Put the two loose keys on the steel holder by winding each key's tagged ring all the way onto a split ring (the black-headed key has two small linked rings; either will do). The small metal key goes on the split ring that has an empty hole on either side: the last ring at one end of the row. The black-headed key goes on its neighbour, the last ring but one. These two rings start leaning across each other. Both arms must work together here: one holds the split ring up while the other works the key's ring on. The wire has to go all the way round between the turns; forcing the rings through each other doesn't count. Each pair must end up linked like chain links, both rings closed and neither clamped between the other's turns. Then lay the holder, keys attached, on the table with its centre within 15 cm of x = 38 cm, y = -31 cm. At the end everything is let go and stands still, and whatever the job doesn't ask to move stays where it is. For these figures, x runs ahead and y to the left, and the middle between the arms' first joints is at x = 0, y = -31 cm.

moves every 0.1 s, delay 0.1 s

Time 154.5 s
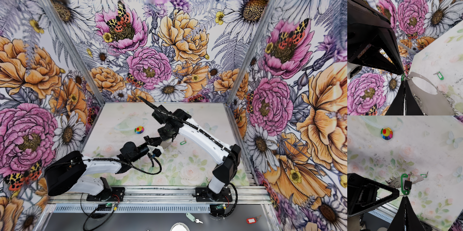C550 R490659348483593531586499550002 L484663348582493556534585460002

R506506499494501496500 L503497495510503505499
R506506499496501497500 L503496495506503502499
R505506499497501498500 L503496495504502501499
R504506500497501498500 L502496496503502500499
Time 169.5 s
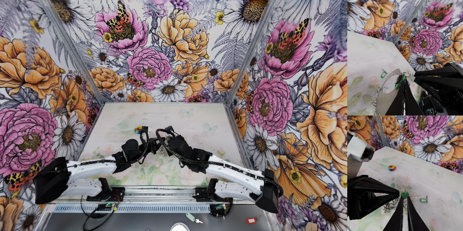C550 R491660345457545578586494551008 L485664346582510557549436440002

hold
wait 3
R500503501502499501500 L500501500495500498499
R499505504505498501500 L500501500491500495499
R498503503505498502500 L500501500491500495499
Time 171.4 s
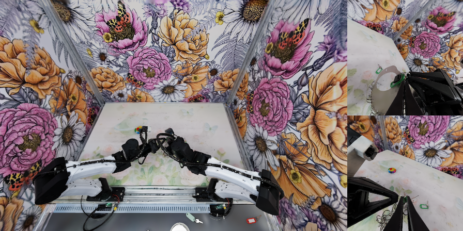C550 R490663347453537580584491553008 L485665345582512555544424451002

R497495502
R498495501
R499495501
R499495501
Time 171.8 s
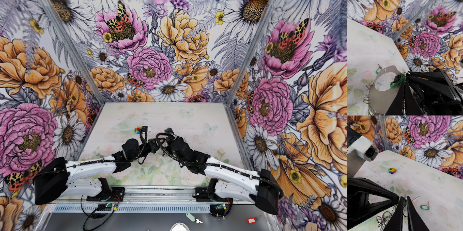C550 R490663347453537580584491554008 L485665345582512555544424451002

R499496500
hold
hold
hold
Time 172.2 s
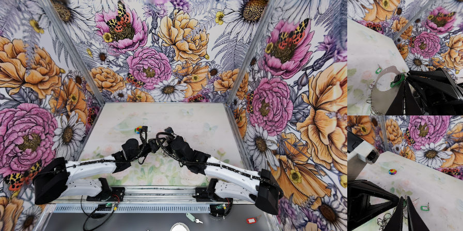C550 R490662347452536580584492554008 L485664345582512555544424451002

hold
hold
hold
hold
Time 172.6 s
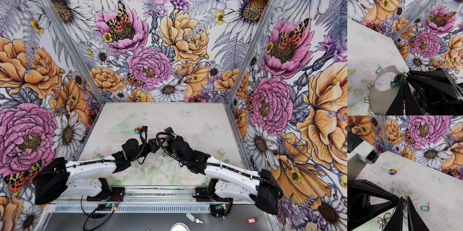C550 R490662347452536580584492554008 L485664345582512555544424451002

hold
hold
hold
hold
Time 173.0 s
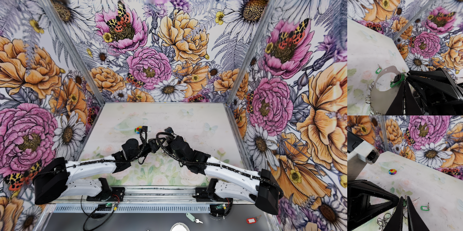C550 R490662347452536580584492554008 L485664345582512555544424451002

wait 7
R503501499
R505501498
R504501498
R504501498
R504502498
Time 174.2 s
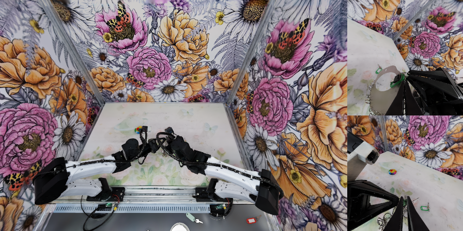C550 R490662347452536580584492554008 L485664345582512555544424451002

R504502498
R503502497
R503503497
R503503498
R503504499
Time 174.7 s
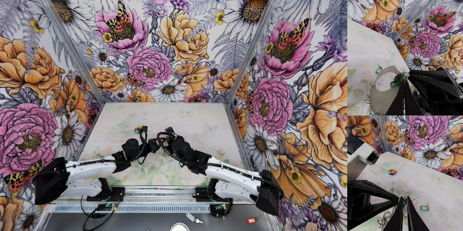C550 R490661347452535580584492553008 L485664345582512555544424451002

R502505499
R501505499
R500503500
hold
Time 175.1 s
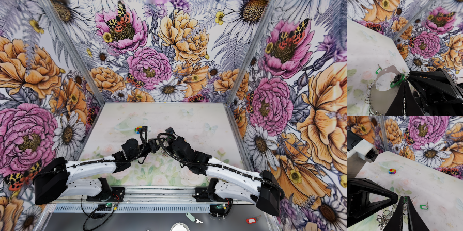C550 R491662347453536580584491554008 L485664345582512555544424451002

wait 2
R498499501
R498499502
R498499501500500500495
R497499501500500500495
R498499501
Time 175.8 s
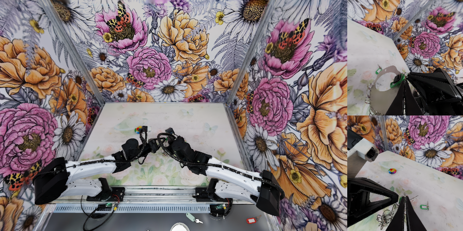C550 R491662347452537580584491554003 L485664345582512556544424451002

R498499502
R498499502
R498499502
R498499501
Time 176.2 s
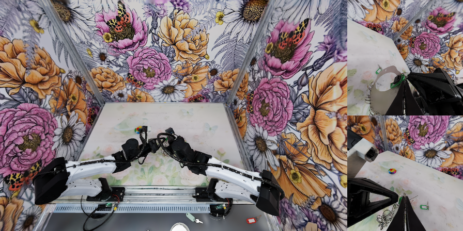C550 R491662347453536580584491554002 L485664345582512556544424451002

R499498501
R499498500
R499498500
R499498500
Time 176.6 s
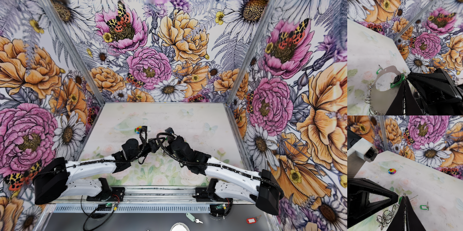C550 R490663347453537580584491553002 L485664346582512557544424452002

hold
R500498500
hold
R499498499
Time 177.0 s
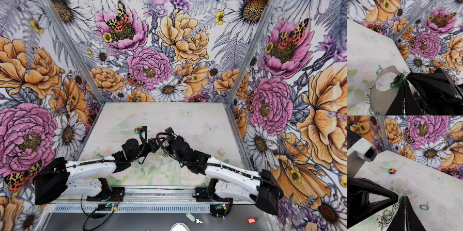C550 R490662347453537580584491553002 L485664346582512557544424452002

R499498499
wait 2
R500499500498500500500 L500501499505501503499
R500498500496500499500 L500501500510501506499
R499499500494500499500 L499501501515501509499
R499502500492501498500 L499503502518501512499
R499505500490501498500 L498506502519500514499
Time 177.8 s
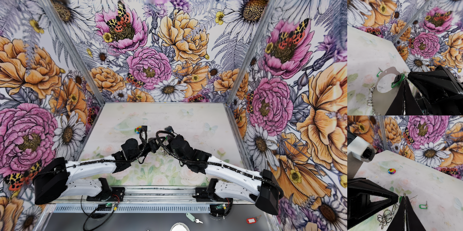C550 R490660347454539580584491553002 L485662346582509557546430445002

R500508499489501497500 L498508502519500515499
R500510498489500497500 L498510502519500515499
R501511497488500496500 L498511503519499515499
R500512497488500495500 L498512502519499516499
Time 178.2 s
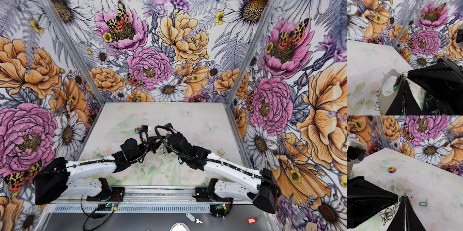C550 R490659348456545578585493552002 L485661346582506557551446433002

R500511497488500495500 L498511502520499516499
R500511497488500495500 L497512503520498516499
R500511496488500496500 L498512503520498515499
R500511497488500496500 L498510502519499515499
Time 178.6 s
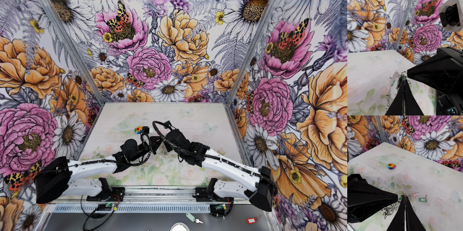C550 R490659348459553574586494551002 L484661347581504558556466424002

R500510496489500496500 L498509503519498514499
R500509496489500496500 L497509502519498514499
R500510496489500496500 L498509502519498514499
R500510496488500496500 L497509503519498514499
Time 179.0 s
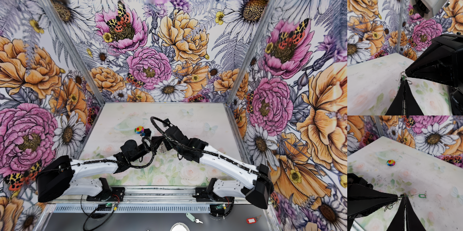C550 R490659348462560570586495551002 L485661347581501558558487419002

R500510496488500496500 L497509503519498514499
R500509496488500496500 L497509503519498514499
R500510496488500496500 L498508502519498514499
R500509496488500496500 L498508502519498514499
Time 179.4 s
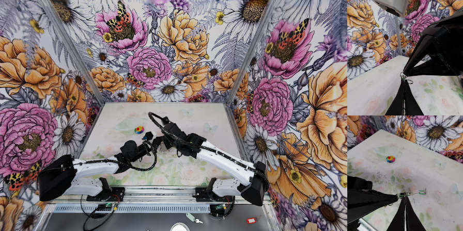C550 R490659349465567565586496551002 L485661347581499558558508419002

R500510495488500496500 L498509502519498514499
R500510495490500497500 L498509502514498511499
R500511495492500499500 L498509502508499508499
R500510494494500499500 L498510502504499506499
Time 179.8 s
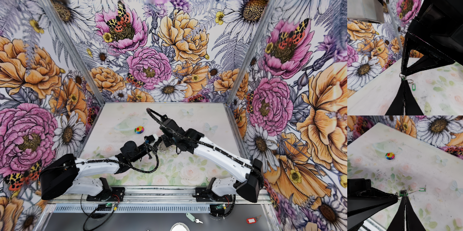C550 R490659349468572561586496550002 L485661347581497558557527422002

R500510495495500500500 L497509502501499504499
R499509495495500500500 L497509503500498503499
R499509496496499499500 L497509503499498502499
R499508496497499499500 L497508504499498502499
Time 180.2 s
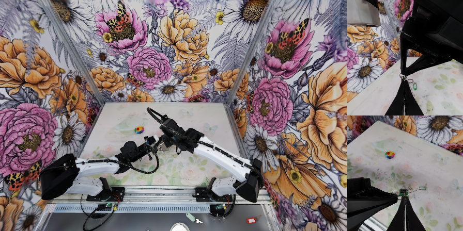C550 R490659348468574559587497550002 L485661346582497557555531422002

R499505497 L497506504
R499502498 L498503503
R500502499 L498503502
R500502499 L498503503
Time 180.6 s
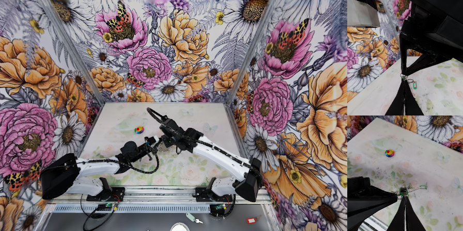C550 R491661348469575558587498550002 L485663347582498557554531422002

R500502499 L498502503
R500502499 L498502502
L498502502
L499502502
L499501502
L499500502
L499500502
L499500502
L499500502
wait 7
R501499500498500499500 L499500502505499503499
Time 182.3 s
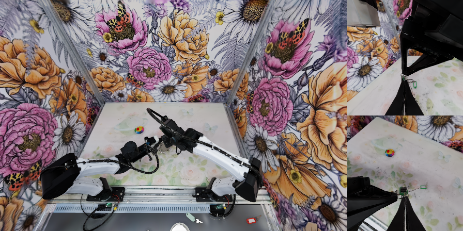C550 R490661348469575558587498550002 L484663347582499557555531422002

R500499500495500497500 L499500503510499506499
R500499500493500496500 L499500503515500509499
R500499500491500495500 L498499504518500510499
R501499499491500496500 L499499502520501511499
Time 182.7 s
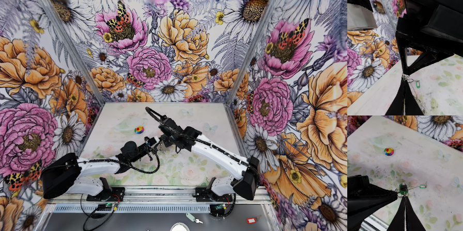C550 R490661349471578556587497549002 L484663348581498559555539426002

R502500497490499496500 L500499501521502512499
R502502495489499495500 L501499499521502513499
R502503494487499494500 L501500498522502514499
R502504494487499494500 L501500497522502514499
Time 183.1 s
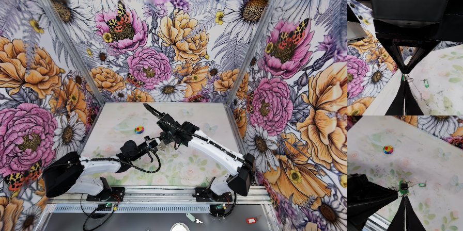C550 R490660350474581552587497549002 L483662349581495558550556434002

R503504493486499494500 L501500496523503514499
R503505492486499494500 L502501495523503514499
R504505491486499494500 L502501495523503513499
R504506491486499494500 L502501494523503513499
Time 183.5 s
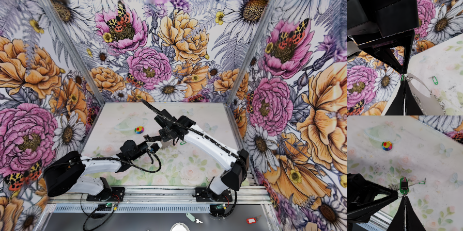C550 R489659351478586546587497549002 L483662350582494557543573447002

R504506490485498494500 L502501494523503514499
R503506490485498494500 L502501494523503514499
R503506490485498494500 L503501493523504514499
R504507489487498495500 L503502492517504511499
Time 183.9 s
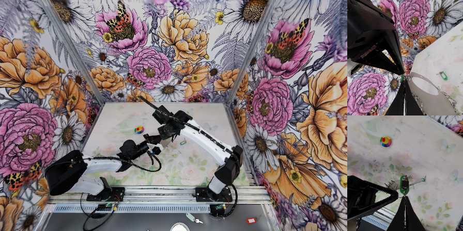C550 R489659352481590539587497548002 L483662350582492556534586462002

R504507489489498496500 L503501492512504507499
R504506488491498497500 L503501492507505504499
R504506489492498498500 L503501493505504503499
R503506490493498498500 L502501493504504502499
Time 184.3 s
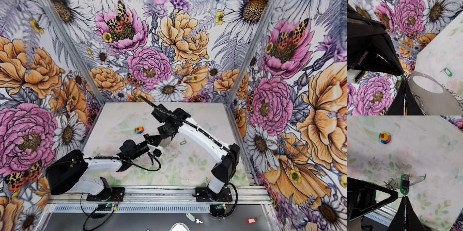C550 R489659351483592535587497549002 L483662350583492555528591470002

R503506491493499498500 L502500494503503501499
R502505492494499498500 L501500495502503500499
R502504494495499499500 L501499497
R501503495497499499500 L501498498
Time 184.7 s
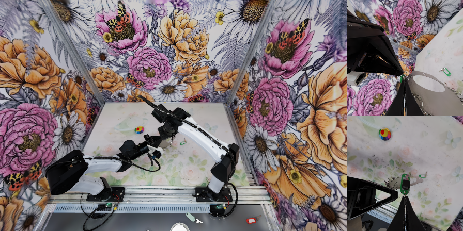C550 R490660350484594532587498549002 L484663349585493552526592471002

R501502497 L500497500
R500501498 L499496501
R500501498 L499496501
L499496501
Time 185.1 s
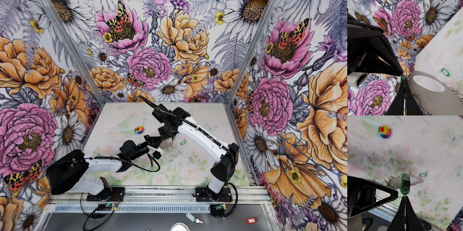C550 R490660349484594530587499550002 L484663348586493551525592471002

L499496502
L499496501
L499496502
L499496502502499500499
L498495503503499500499
R500501499499500500500 L498494503504499501499
L498494503505499502499
R500501499498500499500 L498493503506499502499
L498492504506499502499
R500501499497500498500 L498492504509499504499
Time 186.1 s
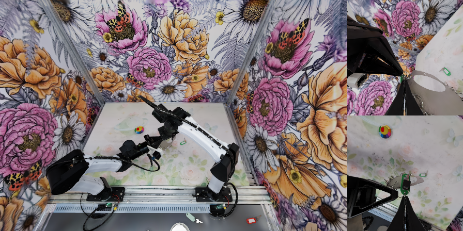C550 R490660349484594530587499550002 L484663348586493551524593474002

R501501498496500498500 L498491503513499506499
R501501498496500498500 L499490503515499507499
R502501497495500498500 L499489502517499508499
R502501497496500499500 L500489502514499506499
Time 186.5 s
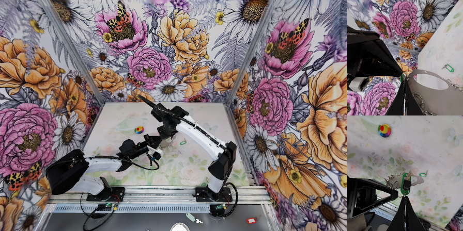C550 R489660350486595528587498550002 L483663349586492550519597482002

R502500498 L500490502510499504499
R502498499 L500491503506499502499
R502498501 L500491503503499501499
R502498501 L499492504
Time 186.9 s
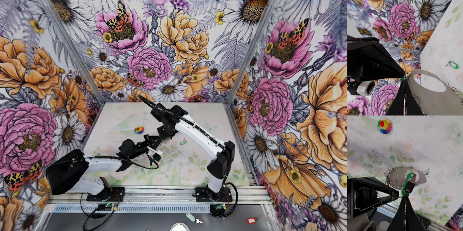C550 R489661349486596524586500550002 L484662348587492548515598490002

R502498502 L499492505
R502499502 L499493504
R502500501 L499494504
L499495503
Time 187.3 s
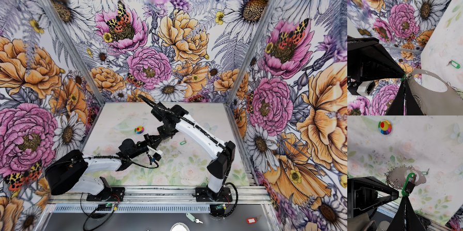C550 R490660349486596525587500550002 L484662348587492548514599491002

L499495502
L499495502
L499495502
L499496502
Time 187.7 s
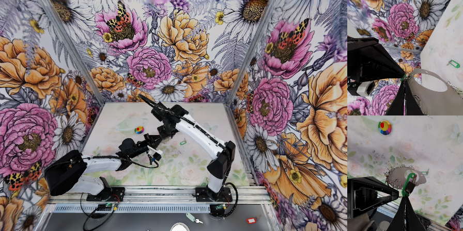C550 R490660349486596525587500550002 L484661349587493549513599491002

L499496501
L499496501
L499496501
L499496501
L499496501
L499496501
L499496501
L499495500
R502500499 L499495500
R502500499 L499495500
R502500499 L500496500
R502500499 L500495500
R502500499 L500496500
L500496500
R502500499503500501500 L500496500
R502501499507500503500 L500496500
R502501498510500505500 L500496500
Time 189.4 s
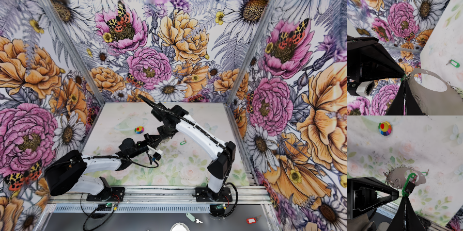C550 R489660349485595527587500550002 L484662349587493549513599491002

R502501499510501505500 L499496501
R501501500507501503500 L499496502
R500501501503501501500 L498497502
R500503501 L498499502
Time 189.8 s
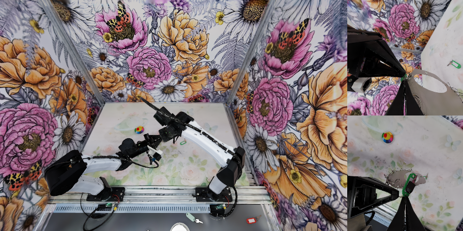C550 R490660348479591536586499550002 L484661348587492548514599492002

R501503501 L499499502
R501503501 L499499502
R501504501 L499500502
R501503501
R501504500
R501504500
R501504500
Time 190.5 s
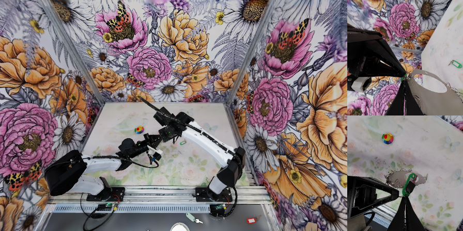C550 R490660349479590537586499550002 L484661349587492549514599492002

R502504500
R502504500
R502504499
R502504499 L500500501494500496499
R502504499 L500500501488500492499
R502504499 L500500501482500489499
